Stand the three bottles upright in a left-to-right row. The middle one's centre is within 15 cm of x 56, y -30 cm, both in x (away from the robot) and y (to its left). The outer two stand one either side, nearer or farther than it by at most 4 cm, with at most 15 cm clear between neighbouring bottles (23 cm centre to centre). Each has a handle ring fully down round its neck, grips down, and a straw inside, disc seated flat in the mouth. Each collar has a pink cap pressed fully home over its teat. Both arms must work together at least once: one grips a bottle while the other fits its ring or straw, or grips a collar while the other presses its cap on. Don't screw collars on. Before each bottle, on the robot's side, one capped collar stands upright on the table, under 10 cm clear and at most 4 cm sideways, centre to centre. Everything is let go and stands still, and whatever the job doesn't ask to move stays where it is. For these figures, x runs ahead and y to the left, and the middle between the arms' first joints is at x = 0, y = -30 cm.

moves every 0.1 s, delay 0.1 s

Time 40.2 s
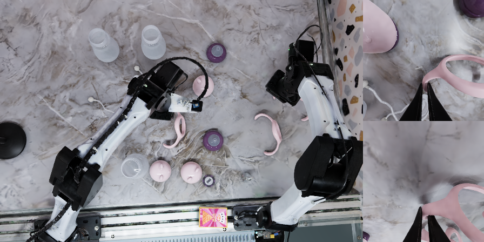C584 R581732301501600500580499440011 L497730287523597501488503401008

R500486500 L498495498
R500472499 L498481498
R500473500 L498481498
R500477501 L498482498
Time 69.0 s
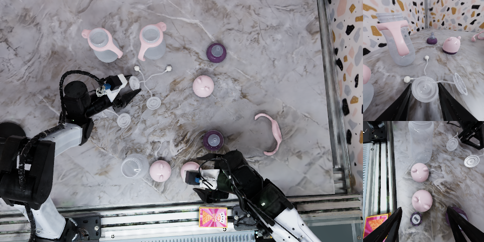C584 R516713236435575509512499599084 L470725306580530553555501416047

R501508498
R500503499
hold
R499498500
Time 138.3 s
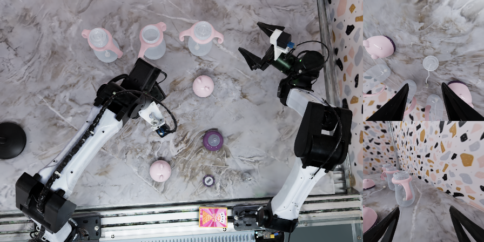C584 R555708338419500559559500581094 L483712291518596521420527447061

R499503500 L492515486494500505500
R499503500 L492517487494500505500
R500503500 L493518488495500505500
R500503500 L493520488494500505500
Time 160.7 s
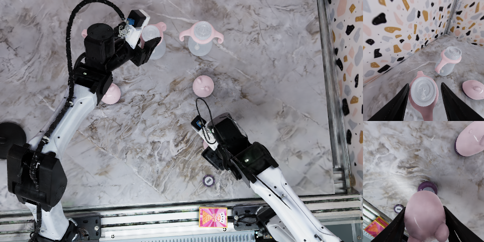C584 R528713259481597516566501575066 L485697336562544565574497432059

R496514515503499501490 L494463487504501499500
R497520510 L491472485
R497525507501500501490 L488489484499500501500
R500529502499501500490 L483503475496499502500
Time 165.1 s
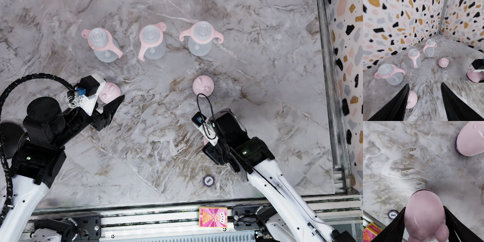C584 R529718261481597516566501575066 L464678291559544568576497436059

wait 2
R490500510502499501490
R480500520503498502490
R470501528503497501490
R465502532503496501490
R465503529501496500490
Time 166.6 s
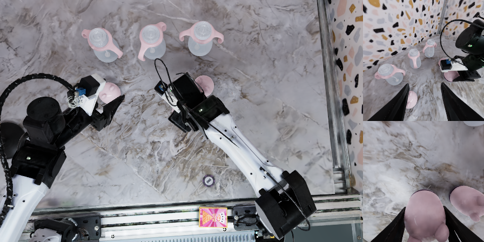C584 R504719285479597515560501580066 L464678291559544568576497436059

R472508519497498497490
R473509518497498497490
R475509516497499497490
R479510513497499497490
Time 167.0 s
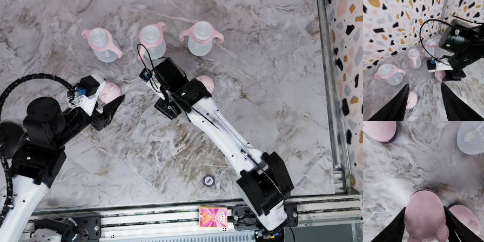C584 R494720294478596515558501582066 L464678291559544568576497436059

R482510510497499497490
R485510508498499497490
R486510507498499497490
R488512505498499497490
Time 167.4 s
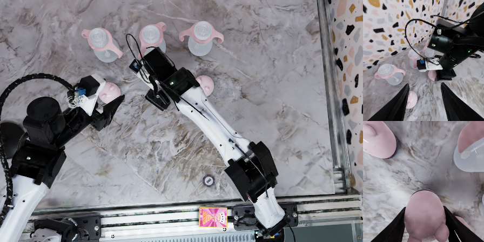C584 R488720299477596515557501582066 L464678291559544568576497436059

R489514504498500497490
R492516502499500498490
R493517502500500499490
R495517501
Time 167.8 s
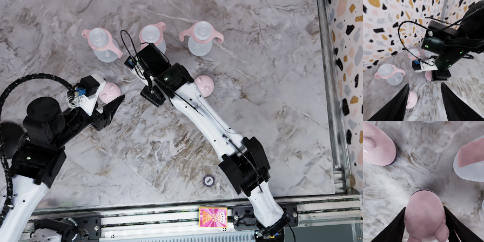C584 R485721302477596515557501582066 L464678291559544568576497436059

R496519500
R498522498
R499523496498500497490
R499521496498500497490
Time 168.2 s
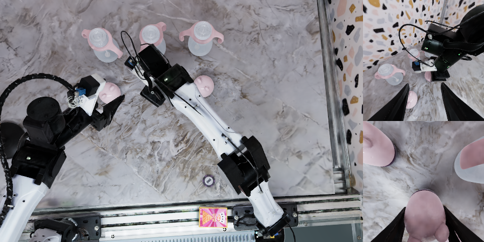C584 R484723302477596515557500582066 L464678291559544568576497436059

R499520496498500497490
R499520496498500497490
R499520496498500497490
R499519496498500497490
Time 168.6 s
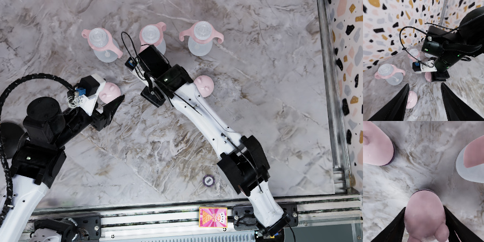C584 R485723302477596515557501583066 L464678291559544568576497436059

R499518496498500497490
R499517496498500497490
R499517496498500497490
R499515497
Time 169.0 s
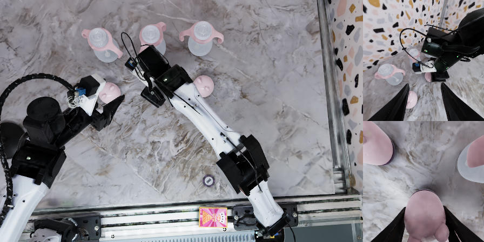C584 R484725301478596514556501583066 L464678291559544568576497436059

R500510498
R501503500
R501498502
R501497502
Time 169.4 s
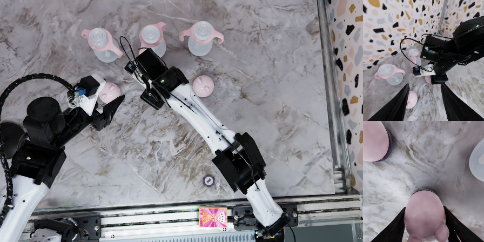C584 R484729300480597512556501583066 L464678291559544568576497436059

R500497502
R500497501
R500497501
R500497501
R500497501
R500497501
R500497501
R500497501501500501515
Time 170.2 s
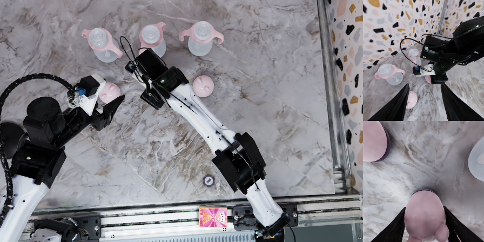C584 R484729300480597513556501583066 L464678291559544568576497436059

R500497501501500501515
R500497500501500501512
R500498499
R500497499
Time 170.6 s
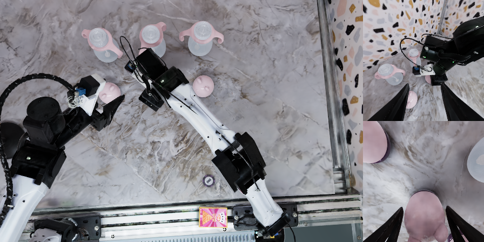C584 R484729301480597513556500583080 L464678291559544568576497436059

R500496500
R501472500502500502500
R501449499504500503500
R502438499504500504500
R501435500505500504500
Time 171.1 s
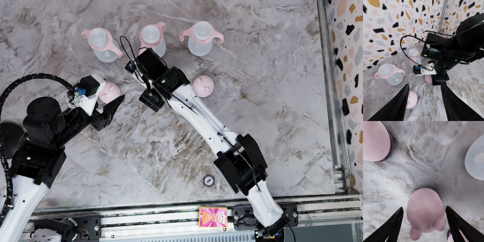C584 R485724300479597514556500583080 L464678291559544568576497436059

R505454496503500503500
R509477490
R517494480499500499500
R522502473
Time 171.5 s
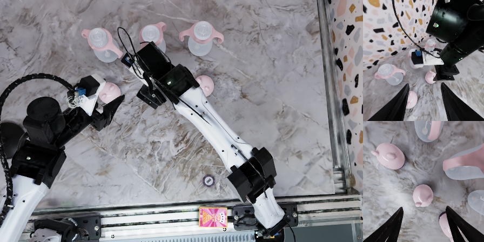C584 R485709300474595520556498583080 L464678291559544568576497436059

R526501469
R522493475502500501500
R519492479503500502500
R517493483502500502500
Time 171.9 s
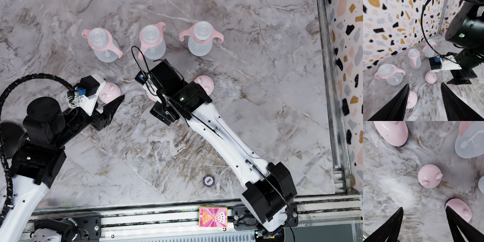C584 R494711288478596516556499583080 L464678291559544568576497436059

R515498485
R514500487
R511501490
R509501492500500500500
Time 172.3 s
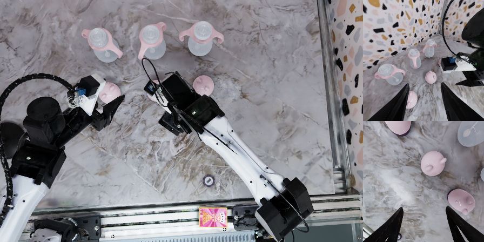C584 R500710282478596516556499583080 L464678291559544568576497436059

R506502495
R506505496
R505507497499500500500
R503506499
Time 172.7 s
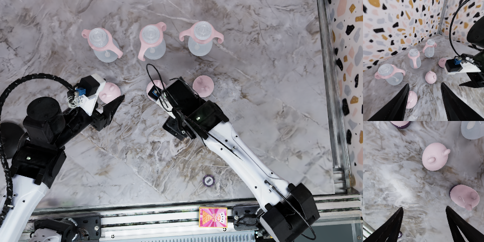C584 R502712279478596516556499583080 L464678291559544568576497436059

R501505502500500500500
R500508501499500499500
R501509501
R501512500498500498500
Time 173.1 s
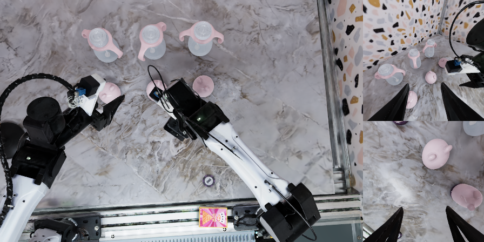C584 R503713279478596516557499582080 L464678291559544568576497436059

R501512500
R501511500
R501510500
R501510500
R501510500
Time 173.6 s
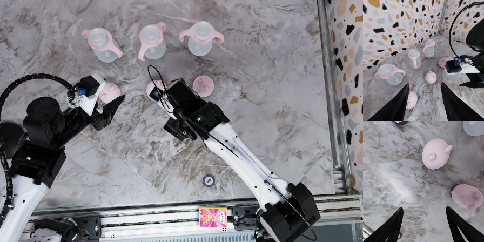C584 R503713279478596515557499582080 L464678291559544568576497436059

R501509500
R501505500
hold
hold
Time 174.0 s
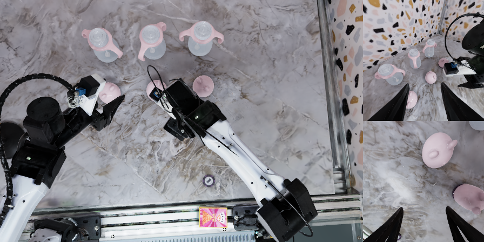C584 R503716279480597514557500582080 L464678291559544568576497436059

hold
hold
hold
hold
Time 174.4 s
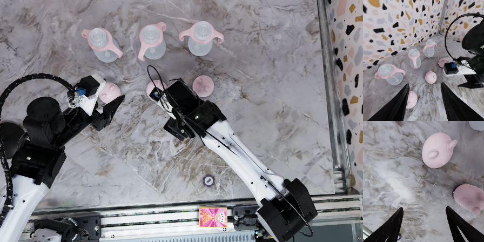C584 R503716279480597514557500582080 L464678291559544568576497436059

hold
hold
hold
hold
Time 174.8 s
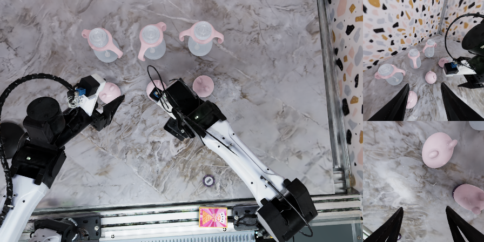C584 R503716279480597514557500582080 L464678291559544568576497436059

hold
hold
hold
hold
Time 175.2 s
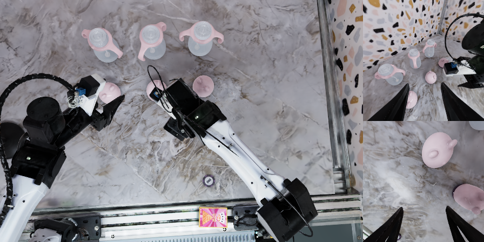C584 R503716279480597514557500582080 L464678291559544568576497436059

done
